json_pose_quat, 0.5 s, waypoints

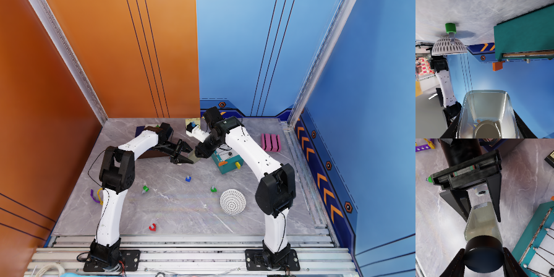R 373 -30 203, 20 46 -86, 84 -53 -9, 41. L 390 11 135, -28 -93 -26, 95 -31 9, 45. Camera -134 -58 879, 65 0 -76, 0 -100 0
{"right": {"position": [0.373, -0.030, 0.203], "rotation": [0.163, -0.850, -0.457, -0.204], "gripper": 0.041}, "left": {"position": [0.390, 0.011, 0.135], "rotation": [0.385, 0.657, 0.444, -0.472], "gripper": 0.045}}

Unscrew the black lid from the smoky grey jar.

{"right": {"position": [0.369, -0.037, 0.212], "rotation": [0.113, -0.724, -0.638, -0.234], "gripper": 0.031}, "left": {"rotation": [0.385, 0.658, 0.444, -0.471], "gripper": 0.035}}
